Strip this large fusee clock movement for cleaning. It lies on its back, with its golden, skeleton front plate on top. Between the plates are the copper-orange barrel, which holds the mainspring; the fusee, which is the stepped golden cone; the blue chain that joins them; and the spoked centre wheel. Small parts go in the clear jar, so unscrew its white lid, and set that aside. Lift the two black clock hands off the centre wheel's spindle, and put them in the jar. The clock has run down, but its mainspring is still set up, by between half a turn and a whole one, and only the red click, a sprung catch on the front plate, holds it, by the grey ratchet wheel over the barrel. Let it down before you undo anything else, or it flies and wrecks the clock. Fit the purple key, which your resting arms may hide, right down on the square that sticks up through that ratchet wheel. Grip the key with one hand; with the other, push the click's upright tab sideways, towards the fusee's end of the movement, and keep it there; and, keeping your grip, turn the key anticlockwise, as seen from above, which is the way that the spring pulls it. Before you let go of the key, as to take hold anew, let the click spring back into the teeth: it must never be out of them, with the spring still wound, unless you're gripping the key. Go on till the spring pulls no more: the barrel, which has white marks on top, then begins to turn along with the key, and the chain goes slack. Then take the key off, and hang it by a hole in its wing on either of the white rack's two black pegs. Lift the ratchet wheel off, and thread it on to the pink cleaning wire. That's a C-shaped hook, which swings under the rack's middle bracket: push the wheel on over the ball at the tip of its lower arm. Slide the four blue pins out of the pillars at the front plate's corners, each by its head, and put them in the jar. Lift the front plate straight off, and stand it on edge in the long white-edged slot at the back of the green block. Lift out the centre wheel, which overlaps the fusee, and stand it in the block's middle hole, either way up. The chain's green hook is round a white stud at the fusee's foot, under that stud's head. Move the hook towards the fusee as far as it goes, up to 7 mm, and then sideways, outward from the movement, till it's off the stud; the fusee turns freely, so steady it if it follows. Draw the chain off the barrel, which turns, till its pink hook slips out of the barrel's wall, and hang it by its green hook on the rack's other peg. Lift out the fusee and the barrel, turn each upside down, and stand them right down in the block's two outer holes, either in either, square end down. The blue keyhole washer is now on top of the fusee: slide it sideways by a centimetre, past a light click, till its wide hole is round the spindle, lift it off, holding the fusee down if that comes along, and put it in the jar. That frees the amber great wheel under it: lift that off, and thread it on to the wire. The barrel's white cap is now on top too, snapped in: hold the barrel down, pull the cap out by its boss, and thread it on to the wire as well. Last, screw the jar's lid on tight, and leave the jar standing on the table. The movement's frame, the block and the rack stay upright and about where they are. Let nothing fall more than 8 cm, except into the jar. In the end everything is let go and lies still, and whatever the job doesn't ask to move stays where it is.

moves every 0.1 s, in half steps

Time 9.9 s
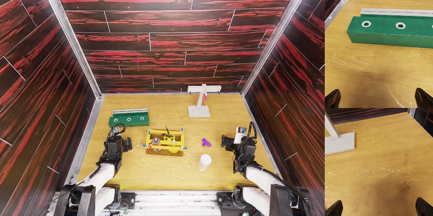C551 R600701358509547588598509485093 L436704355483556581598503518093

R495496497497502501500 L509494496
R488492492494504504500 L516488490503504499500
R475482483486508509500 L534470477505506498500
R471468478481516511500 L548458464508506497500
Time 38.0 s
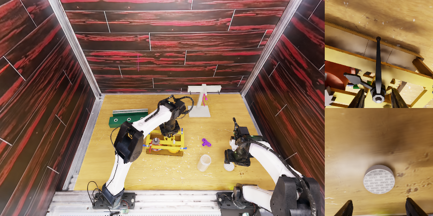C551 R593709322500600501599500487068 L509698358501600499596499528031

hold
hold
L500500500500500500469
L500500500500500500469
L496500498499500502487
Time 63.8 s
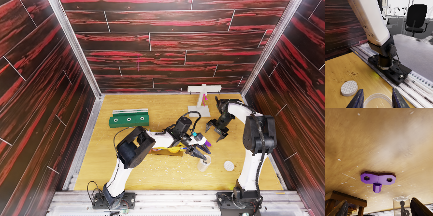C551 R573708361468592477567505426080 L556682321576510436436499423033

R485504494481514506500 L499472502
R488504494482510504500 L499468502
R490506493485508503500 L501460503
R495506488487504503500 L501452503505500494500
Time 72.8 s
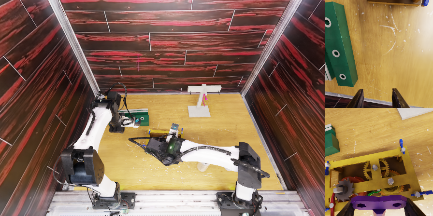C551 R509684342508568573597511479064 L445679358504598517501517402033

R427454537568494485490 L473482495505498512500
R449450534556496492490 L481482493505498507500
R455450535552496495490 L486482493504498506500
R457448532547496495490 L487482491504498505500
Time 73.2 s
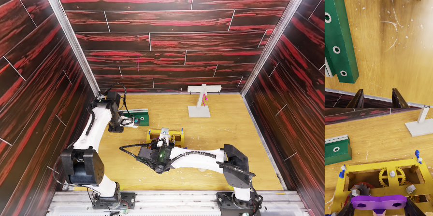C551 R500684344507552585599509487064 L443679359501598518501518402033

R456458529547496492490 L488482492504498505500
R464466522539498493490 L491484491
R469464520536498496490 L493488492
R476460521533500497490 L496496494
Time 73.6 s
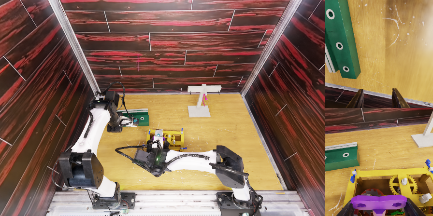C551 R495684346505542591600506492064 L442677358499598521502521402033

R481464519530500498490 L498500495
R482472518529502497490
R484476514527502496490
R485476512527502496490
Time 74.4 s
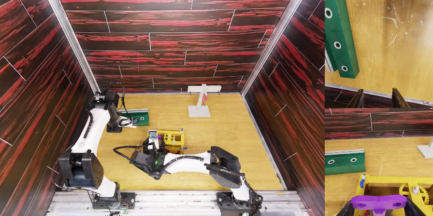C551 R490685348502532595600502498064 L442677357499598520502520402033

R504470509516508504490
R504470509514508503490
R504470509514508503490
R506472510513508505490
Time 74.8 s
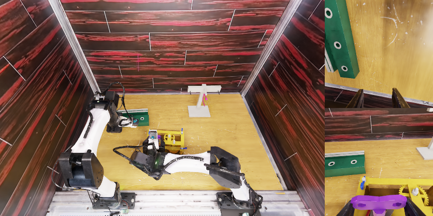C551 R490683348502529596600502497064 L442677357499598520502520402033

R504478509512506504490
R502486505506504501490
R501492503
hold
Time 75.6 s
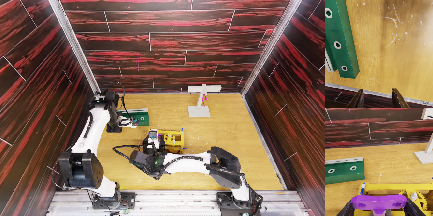C551 R490681349504525597600503495064 L442677357499598520502520402033

R502506505
R503508508500502500490
R504510509502504501490
R507512513503506499490
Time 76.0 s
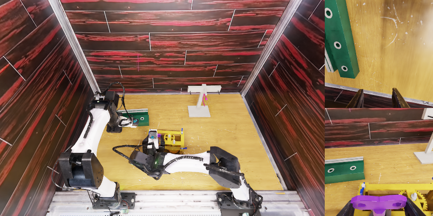C551 R490682349505524597600502495064 L442677357499598520502520402033

R507508513504506500490
R505504512504504502490
R504498509503504504490
R504498506
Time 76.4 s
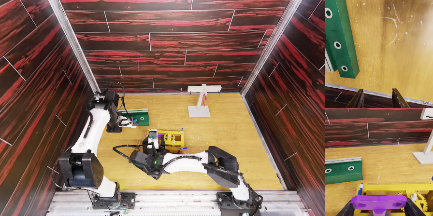C551 R490682350506524597600501493064 L442677357499598520502520402033

R504500506
R504500506
R504500506
hold
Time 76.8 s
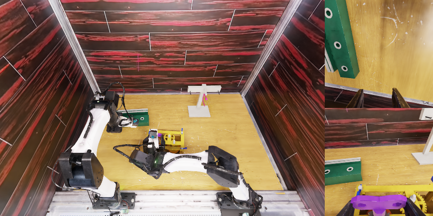C551 R491682351507523597600501492064 L442677357499598520502520402033

hold
hold
hold
R497500496
R496500495
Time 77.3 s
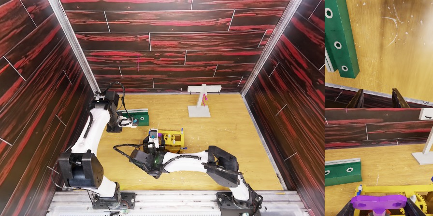C551 R491682351507523597600502492064 L442677357499598520502520402033

R496500494501498503490
R496502494
R499502493
R502504492
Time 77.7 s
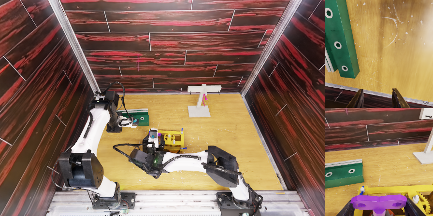C551 R490682351507523597600505492064 L442677357499598520502520402033

R502504492
R504506493
R505506496
R505504496
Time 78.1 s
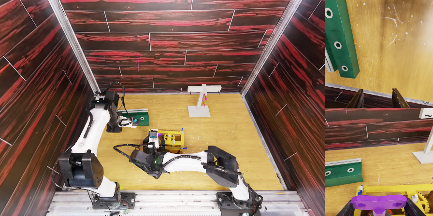C551 R491683351507523597600504492064 L442677357499598520502520402033

R502498496
R499494497
R499494497
R499494497
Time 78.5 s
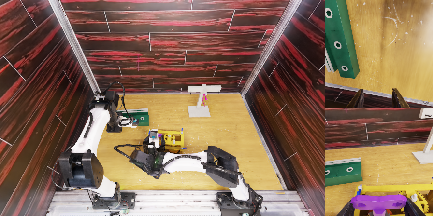C551 R491683351507523597600503492064 L442677358499598520502520402033

R499494497
R499494497
R500494500
R500494500
R500494500
R500496500
R500498500
R500504500501500498490
R500508500
R500512500499500497490
R499516502500500496490
R497516501
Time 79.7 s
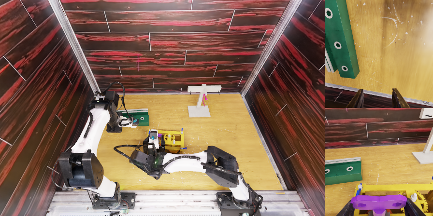C551 R491684351507523597600502493064 L442677358499598520502520402033

R497518501
R499518502
R500518500
R500518500
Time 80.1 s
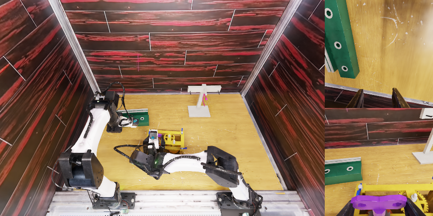C551 R491684351507523597600501493064 L442677358499598520502520402033

R500518500
R497516501
R497516501
R497514501
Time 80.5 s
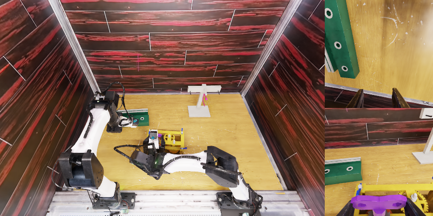C551 R491684351507522597600501493064 L442677358499598520502520402033

R497514501
R498512499
R499508502
R501504503
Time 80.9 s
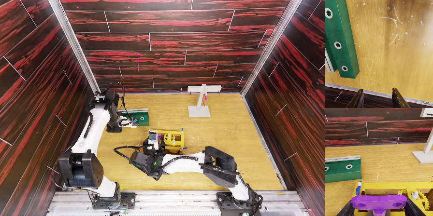C551 R491686350507522597600500493064 L442677358499598520502520402033

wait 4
R500500500
R498504499
R498508499
R498512499
R500516500
R500518500
R498518499
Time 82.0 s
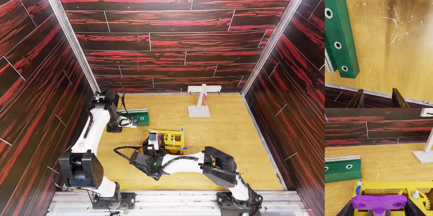C551 R490687350507522597600500493064 L442677358499598520502520402033

R498516499
R500512500
R500512500
R500512500
R500512500
R500512500
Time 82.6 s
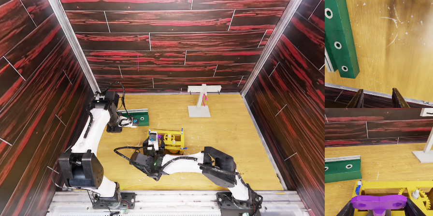C551 R491687350507522597600501492064 L442677358499598520502520402033

R499512497
R499512497
R500512500
R500512500
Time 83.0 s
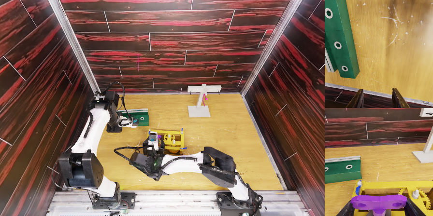C551 R490687350508521597600501492064 L442677358499598520502520402033

R498512499
R499510497
R499510497
R498510499
R500510500
R500510500
R499510497
R499510497
R501508498
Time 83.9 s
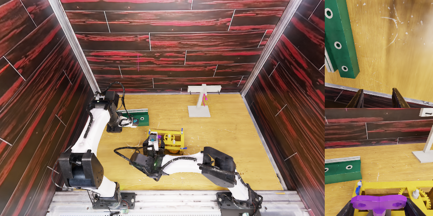C551 R490687350508521598600502492064 L442677358499598520502520402033

R500508500
R500508500
R500506500
R500506500
R500504500
R498504499
R498504499
R498504499
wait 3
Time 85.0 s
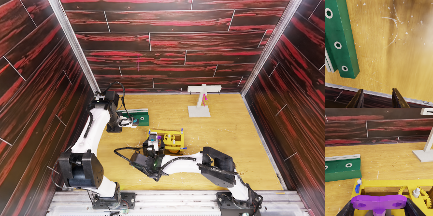C551 R490688350507522597600500492064 L442677358499598520502520402033

hold
R502494501
R500494500
R500494500501500503517
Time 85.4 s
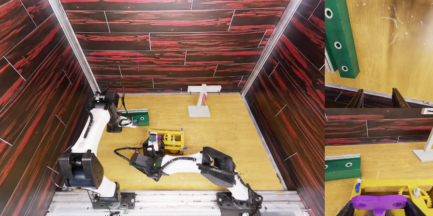C551 R490688350507522597600500493064 L442677358499598520502520402033

R500494500501500503517
R502494501501500503516
R503474504508504506500
R500458504511506510500
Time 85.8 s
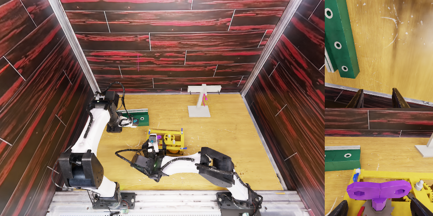C551 R490694349505527596600496496080 L442677358499598520502520402033

R500458504511506510500
R500456500511506510500
R498454495511506510500
R498450479509504509500 L512498499497502501500
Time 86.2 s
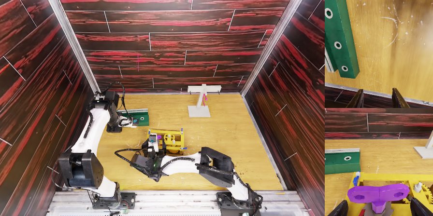C551 R490692349507525597600497494080 L442677358499598520502520402033

R499450466507504508500 L521496498
R495446444504500505500 L547490492493504501500
R494440432 L571486485490504502500
R500448451 L553490484490500502500
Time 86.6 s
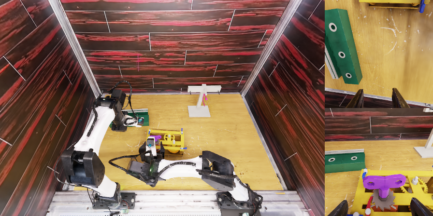C551 R487687341504525597600500496080 L451675358501598519496519402033

R502460456504498497463 L552494482489496503494
R502474456503492490463 L554494478487494504494
R495474453502488487480 L567492478487496504500
R485476454503482486460 L577496477485496503500
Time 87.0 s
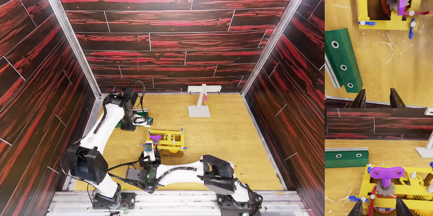C551 R486685334501525597600496500032 L462674357502599515494515401028

R481480459504476484460 L574500475484494505500
R481484468504476484480 L571504476484494505500
R477496484507474486500 L571512476484494505500
R471504494508472488500 L566516476486494506500
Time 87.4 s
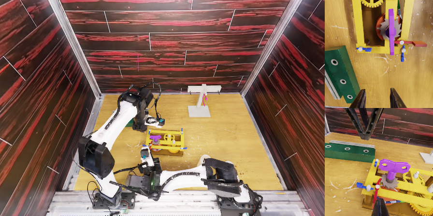C551 R484687330492523597598485512000 L476675355502600509492509401028

R472510502507472490500 L558518478487494504500
R470496502505476496500 L543514482489494503500
R467486503505478503500 L532512485492494503500
R471486503504480505500 L528512485492496503500
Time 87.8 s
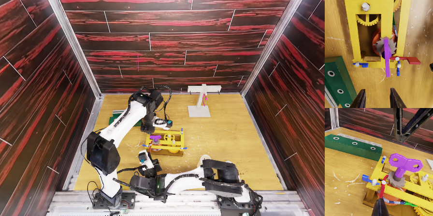C551 R482692330483521596595477522000 L484677354501600505492505400028

R479492505505484503500 L528512485492496503500
R481490506504486505500 L525512486492498503500
R483492507504488505500 L520510488492498503500
R486498509503488504500 L515508488495498502500
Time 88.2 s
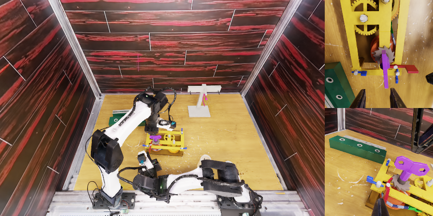C551 R480692330478519596593475526000 L488679353501600503492503400028

R488498505501490503500 L510506489495498502500
R490504506502490501500 L511506488495498502500
R490508506502490501500 L512510490495498502500
R493514505500490500500 L514510489495498502500
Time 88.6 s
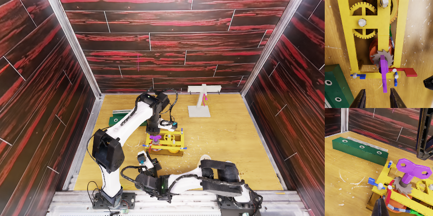C551 R480692330475517595592475529000 L490680353500600502492502400028

R493512505500492500500 L511508492
R491510504 L508504493
R492512503 L505502496
R494514504 L503500495
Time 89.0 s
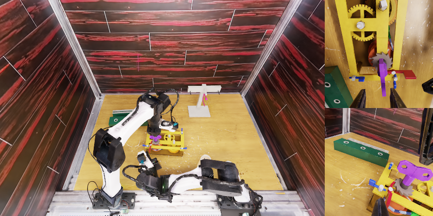C551 R479692331473516595592475530000 L490681352500600501492501400028

R495514502 L503500495
R496514503 L503500495
R499510502 L503502495
R499506502 L500502496
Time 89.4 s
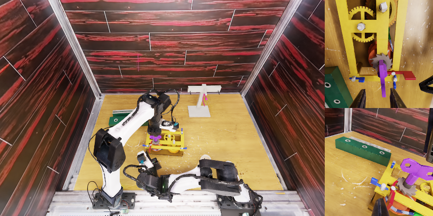C551 R479693331472517594591475532000 L491680352501600501493501400028

L497502496
L497500496
hold
hold
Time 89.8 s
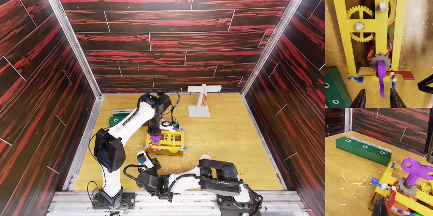C551 R479693331472517594591475532000 L491681352500600500493500400028

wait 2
R501502503 L500504500
R500502504 L500506500
R498506513 L499514497
R496510521 L499522497
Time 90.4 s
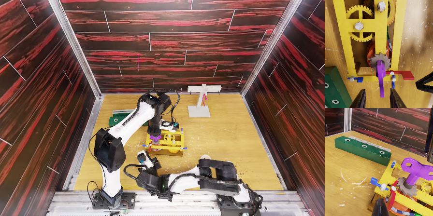C551 R479694332472517594591474532000 L491681352500600500493500400028

R494512521 L498530495
R492508520 L498528495
R490504515 L501522498
R489496508 L502512501505500498500
